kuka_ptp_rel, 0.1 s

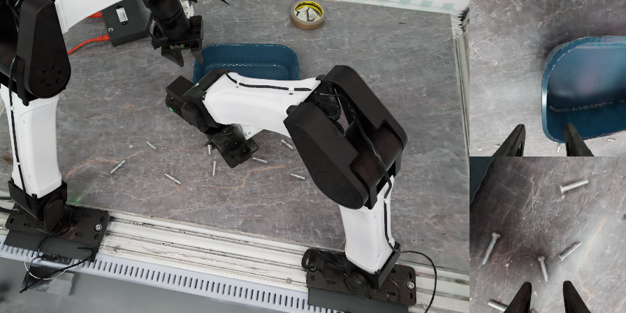R joints 59 115 78 -59 17 107, 215 -36 42, 20 -23 -95, -74 -68 2, 31. L joints -24 121 104 -68 9 -32, 384 109 106, 2 -18 -98, 16 -97 18, 41. Camera -112 -89 728, 41 8 -91, 18 -98 -1

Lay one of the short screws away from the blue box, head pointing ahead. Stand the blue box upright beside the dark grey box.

R: PTP_REL {A1 -0.13, A2 0.81, A3 -0.47, A4 1.33, A5 -0.01, A6 -0.13}
R: GRIP(30.5)
L: PTP_REL {A1 -0.14, A2 0.62, A3 -1.67, A4 2.10, A5 -0.01, A6 -0.14}
L: GRIP(39.8)
